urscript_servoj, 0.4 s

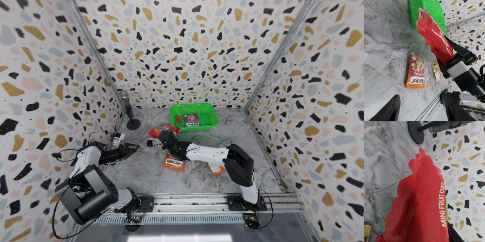R joints 63 120 88 4 27 -55, 353 170 161, 78 43 -45, 51 -4 86, 39. L joints 39 82 52 -69 66 32, 248 313 177, 51 -76 -41, -7 -51 86, 59. Camera -57 64 791, 64 -2 -77, -1 -100 2
servoj([1.1018, 2.0909, 1.5392, 0.0636, 0.4723, -0.9640]) # right
rq_move(150) # right
servoj([0.6861, 1.4275, 0.9055, -1.1966, 1.1601, 0.5553]) # left
rq_move(95) # left

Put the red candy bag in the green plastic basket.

servoj([1.0469, 2.0273, 1.5920, 0.0552, 0.5441, -1.0194]) # right
rq_move(255) # right
servoj([0.6522, 1.4204, 0.9416, -1.2615, 1.0805, 0.6421]) # left
